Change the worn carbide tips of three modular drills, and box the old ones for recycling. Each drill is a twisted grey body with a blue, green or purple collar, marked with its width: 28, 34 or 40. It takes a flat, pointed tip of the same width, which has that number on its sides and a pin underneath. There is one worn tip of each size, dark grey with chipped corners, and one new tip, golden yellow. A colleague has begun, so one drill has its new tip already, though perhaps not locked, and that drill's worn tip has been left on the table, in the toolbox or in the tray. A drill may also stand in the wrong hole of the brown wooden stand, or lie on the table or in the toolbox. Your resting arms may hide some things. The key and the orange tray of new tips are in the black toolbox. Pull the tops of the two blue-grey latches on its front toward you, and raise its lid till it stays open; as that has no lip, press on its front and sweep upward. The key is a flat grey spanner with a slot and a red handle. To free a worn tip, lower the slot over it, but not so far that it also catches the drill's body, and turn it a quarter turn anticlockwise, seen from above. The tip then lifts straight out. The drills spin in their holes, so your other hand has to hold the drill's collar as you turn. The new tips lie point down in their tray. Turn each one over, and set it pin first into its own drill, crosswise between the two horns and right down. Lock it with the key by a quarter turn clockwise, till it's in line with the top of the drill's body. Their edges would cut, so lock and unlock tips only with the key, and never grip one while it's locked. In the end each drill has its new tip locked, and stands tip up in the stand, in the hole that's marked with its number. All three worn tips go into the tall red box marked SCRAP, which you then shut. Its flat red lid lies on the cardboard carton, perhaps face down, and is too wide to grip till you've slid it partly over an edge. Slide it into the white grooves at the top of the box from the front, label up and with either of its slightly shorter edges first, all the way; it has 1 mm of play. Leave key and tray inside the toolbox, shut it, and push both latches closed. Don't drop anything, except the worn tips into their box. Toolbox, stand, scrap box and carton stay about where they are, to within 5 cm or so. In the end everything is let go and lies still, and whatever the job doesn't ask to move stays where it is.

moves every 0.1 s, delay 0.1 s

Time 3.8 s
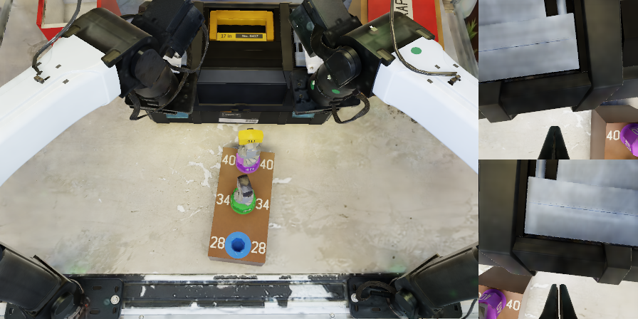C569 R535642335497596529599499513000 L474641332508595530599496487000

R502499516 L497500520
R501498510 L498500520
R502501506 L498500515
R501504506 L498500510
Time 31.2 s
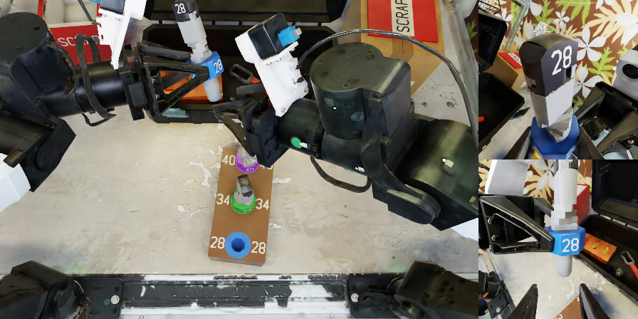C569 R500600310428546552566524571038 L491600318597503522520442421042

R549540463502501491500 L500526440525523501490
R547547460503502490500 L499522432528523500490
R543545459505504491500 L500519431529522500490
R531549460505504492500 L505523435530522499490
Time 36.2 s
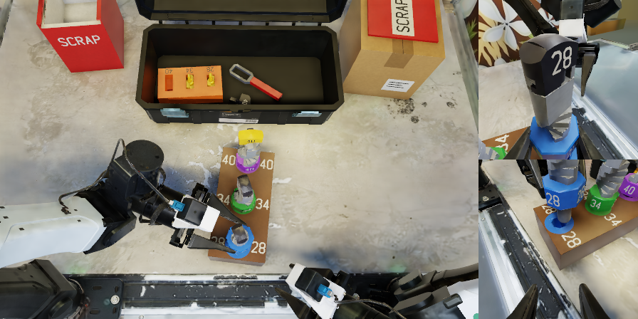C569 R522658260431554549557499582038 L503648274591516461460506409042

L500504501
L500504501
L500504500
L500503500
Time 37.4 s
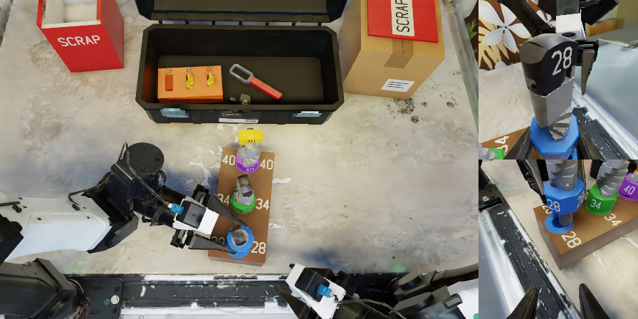C569 R522658260431554549557499582038 L503650274591514460459510410042

L498508501496498504490
L498507500496499504490
L498507500496499504490
L499507499496499504490
L499507499496499504490
L499506500497499503490
L499506500497499503490
L499506500497499503490
L499506499497499503490
L499506500497499503490
L499506500497499503490
L499506500497499503490
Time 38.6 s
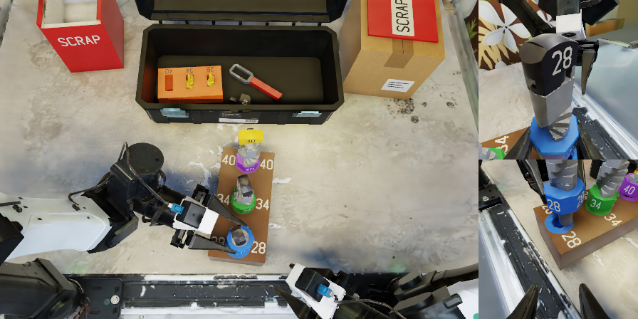C569 R522658260431554549557499582038 L503650274591514460459510409042

L499506499497499503490
L499506499497499503490
L499506500497499503490
L499509500498499502490
L499512500
L499516500
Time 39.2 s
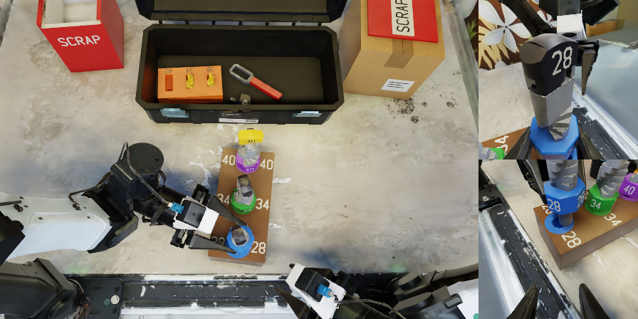C569 R522658260431554549557499582038 L503650274591514460458510410042

L499519501498498503490
L499524500497497505490
L499528500495496508490
L499528501494495509490
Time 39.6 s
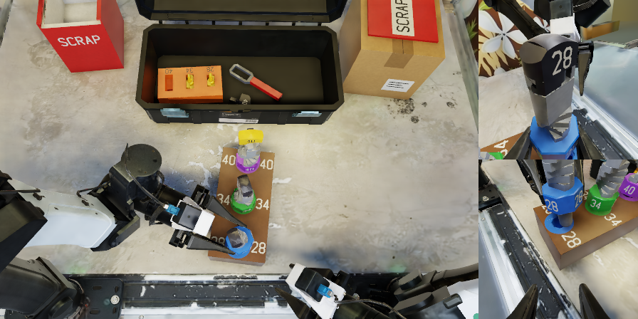C569 R522658260431554549557499582038 L503650274590510457456515411042

L499526501493495510490
L500525502493495510490
L500525502493494511490
L500525502493494512490
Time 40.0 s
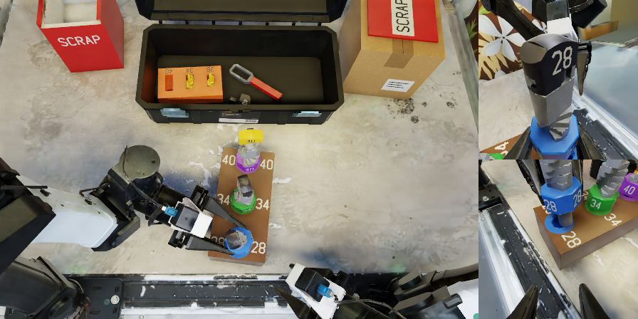C569 R522658260431554549557499582038 L503650274590509457456517412042

L500525502493494512490
L500527502492494512490
L500528502491494512490
L500528502491494512490
L500527502492494512490
L500525502493494512490
L500525502492494512490
L500528502491494513490
L500500500500500500490
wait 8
L499500499497500503490
L498499498494499506490
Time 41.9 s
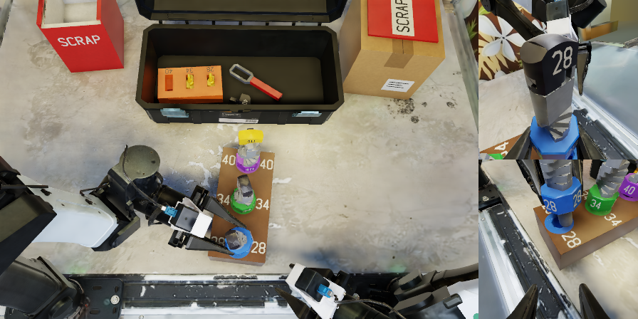C569 R522658260431554549557499582038 L503650274590509456456517412042

L498498498492498509490
L497497497490498510490
L498496497491498510490
L499494497492499509490
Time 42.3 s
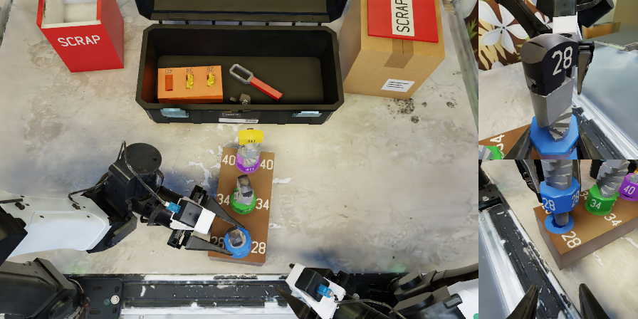C569 R522658260431554549557499582038 L502650273590514458458505410042

L501486500496499505490
L500482499498500503490
L500482498501502498490
L501482498504503494490
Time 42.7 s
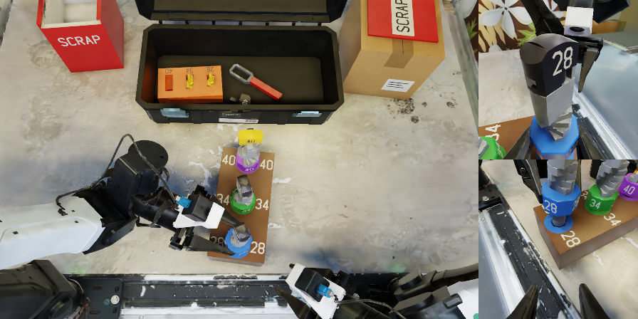C569 R522658260431554549557499582038 L502651273590521462462494408042

L501486498505504493490
L501489497504504493490
L501489497504504493490
L501489497504504493490
L501488497504504493490
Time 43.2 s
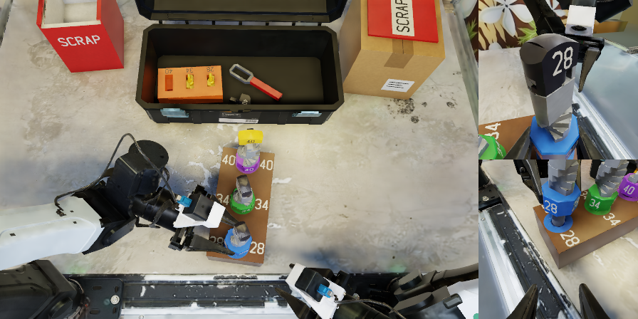C569 R522658260431554549557499582038 L502651273590521462462493408042

L501487497504504493490
L501487497505504493490
L501487497505504493490
L501487497505504493490
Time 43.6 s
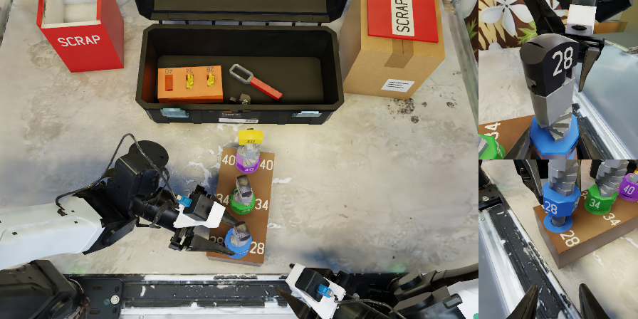C569 R522658260431554549557499582038 L502651273590521462462493408042

L501487498504504494490
L501488498504504494490
L501488498504503495490
L501489499503503495490
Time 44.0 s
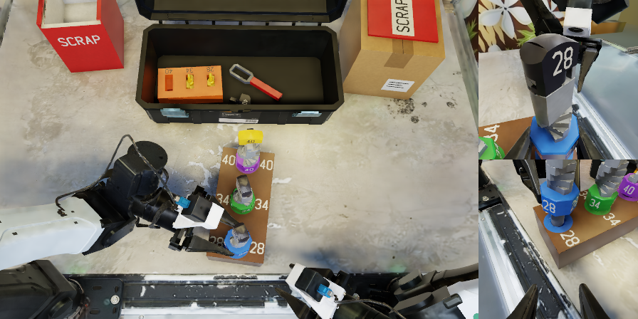C569 R522658260431554549557499582038 L502650273590520461461495408042

L501491500503502496490
L502494502503500497490
L502496504502499499490
L502497504
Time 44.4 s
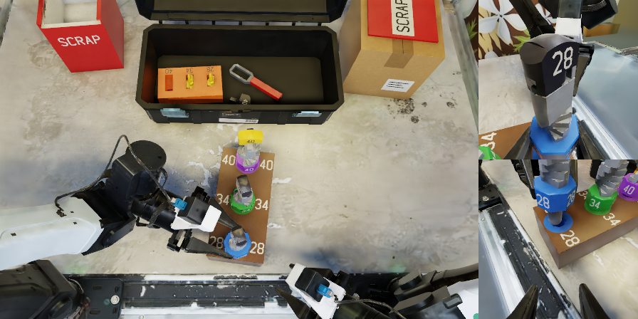C569 R522658260431554549557499582038 L502648272589517458458497409042

L502499504
L502500504
L501501503
L501502503
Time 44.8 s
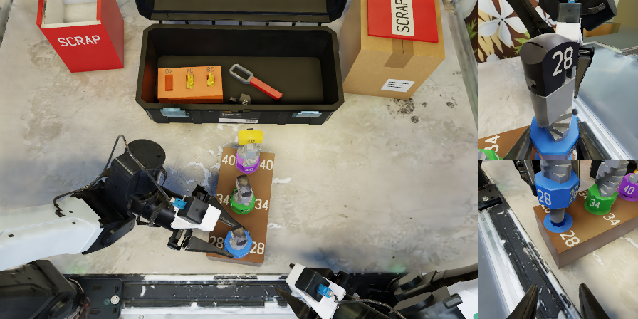C569 R522658260431554549557499582038 L502647272589517458458499409042

L500503502
L500503502
L500502502
L501502501
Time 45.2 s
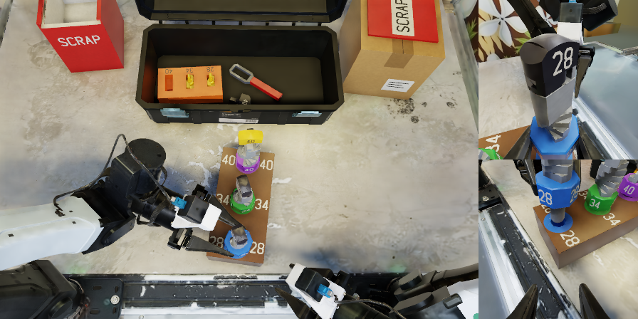C569 R522658260431554549557499582038 L502648272589517458458498409042

hold
hold
hold
hold
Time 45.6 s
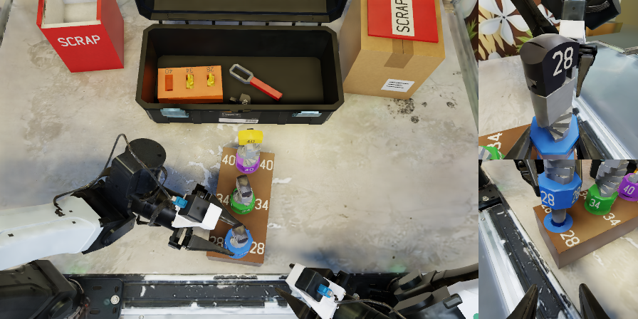C569 R522658260431554549557499582038 L502648273590518459459498409042

hold
L499502500
L497504501
L498504501
L498503500
L498502499
L498501499
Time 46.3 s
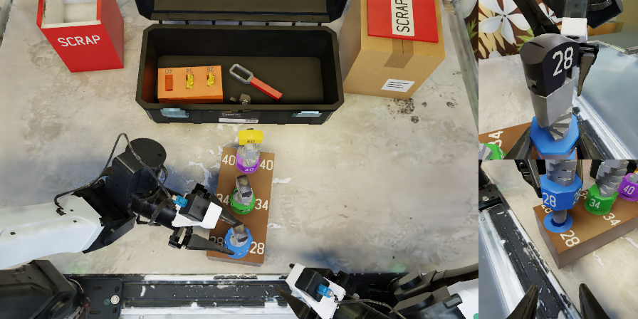C569 R522658260431554549557499582038 L502648273590518460460498409042

L498502499
L498504499
L498504499501501499490
L499505498
L499504497
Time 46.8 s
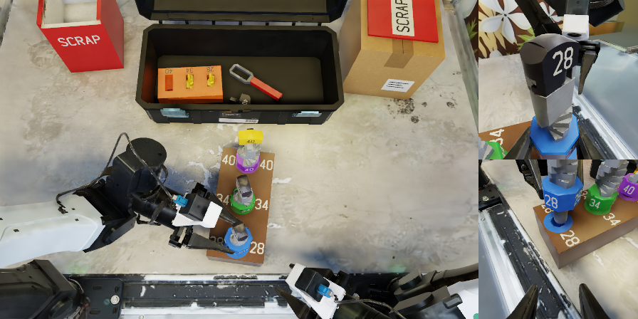C569 R522658260431554549557499582038 L502649274590518460460498408042

L499505497
L498508496
L497511496
L497510495
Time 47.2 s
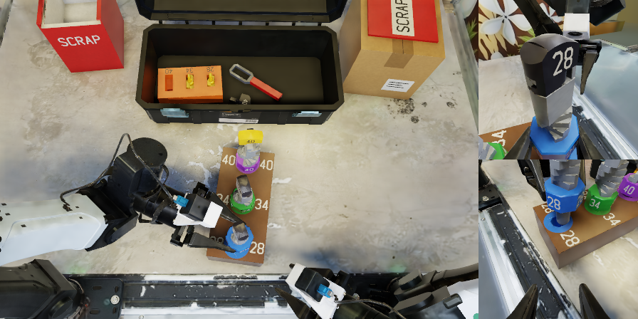C569 R522658260431554549557499582038 L503650274590517460459501409042

L496510495498500502490
L496510495497500503490
L496510495496500503490
L496510496496499503490
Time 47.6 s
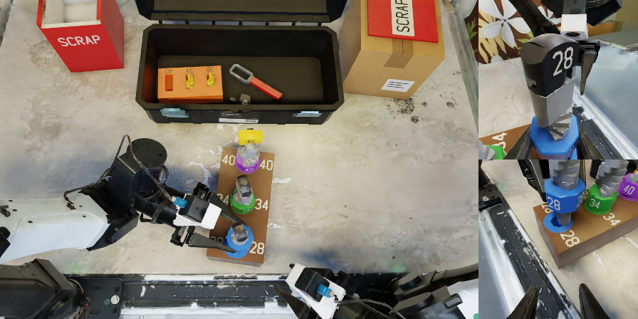C569 R522658260431554549557499582038 L503650274590516459458503409042

L496510496496499503490
L496510496496499504490
L497510496495499505490
L497510497495499505490
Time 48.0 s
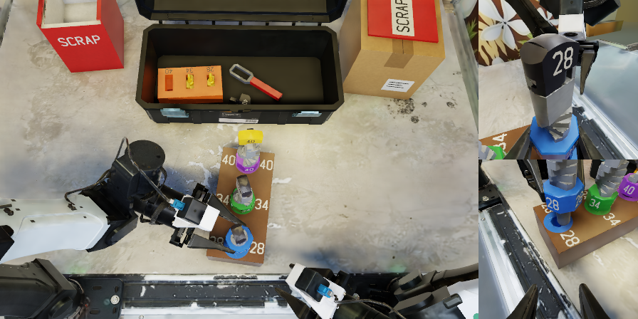C569 R522658260431554549557499582038 L503650274590515460458505409042

L497510497495499505490
L497509497495499505490
L497509497495499505490
L497509497495499504490
L497508498495499504490
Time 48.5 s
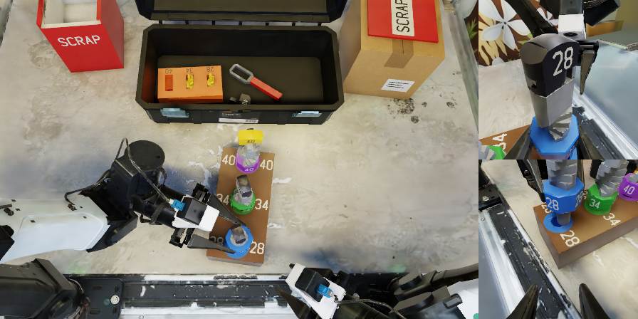C569 R522658260431554549557499582038 L503650274590515460459505409042

L497509498496499504490
L498508498495500505490
L498508497495500505490
L498508497495500505490
L497508498496500504490
L497508498496500504490
L497506497497500504490
L497503497497500503490
L497500496498500502490
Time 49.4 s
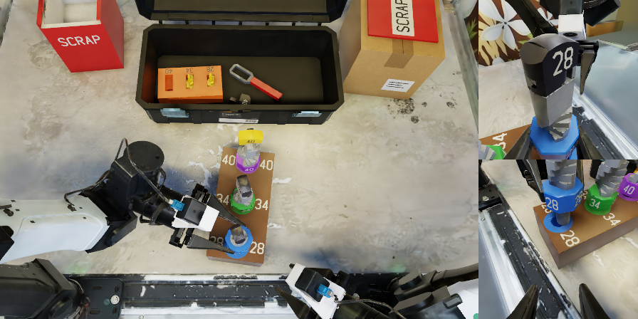C569 R522658260431554549557499582038 L503650274590515460459505409042

L497497496500500501490
L497495497501500499490
L499491499503500498490
L500489500504501496490
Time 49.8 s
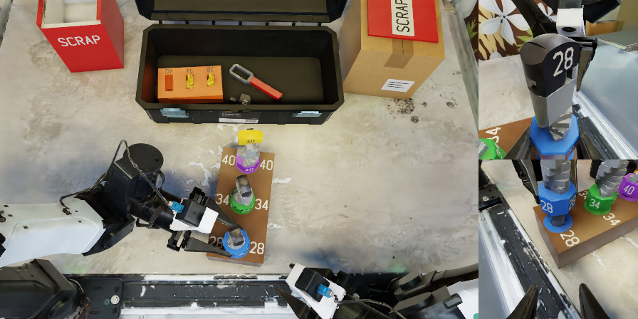C569 R522658260431554549557499582038 L502651273590517460460501409042

L500491499503501497490
L500491499503502496490
L500491499503502496490
L500491499503502496490
L500491499503502496490
L500491499503502496490
L500491499503502496490
L500491499503502496490
L500491499503502496490
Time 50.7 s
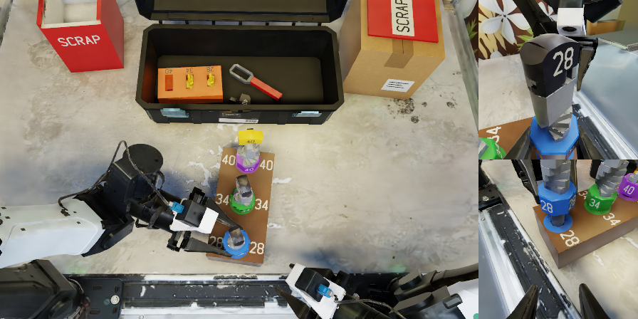C569 R522658260431554549557499582038 L501651273590518461460501408042

L501492500502502497490
L501492500502502497490
L501493500502501497490
L502494500502501497490
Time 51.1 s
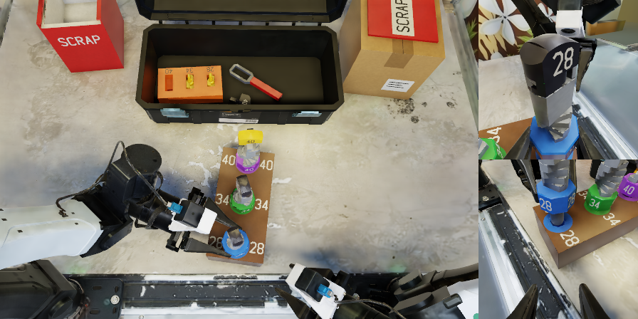C569 R522658260431554549557499582038 L501650272590517461460501408042

L502495500502501498490
L502496501502500498490
L502497502502500498490
L503497503503499498490
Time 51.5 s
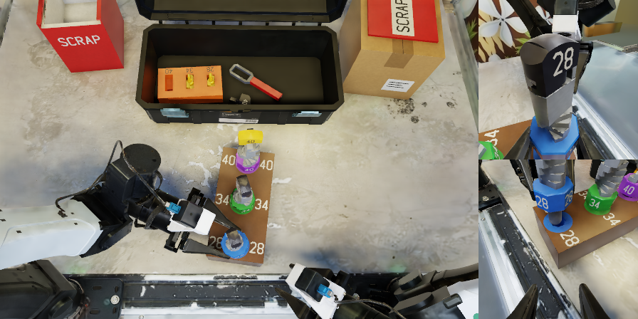C569 R522658260431554549557499582038 L501649272590516459458501409042

L503498503
L502499503
L502500503
L501501503
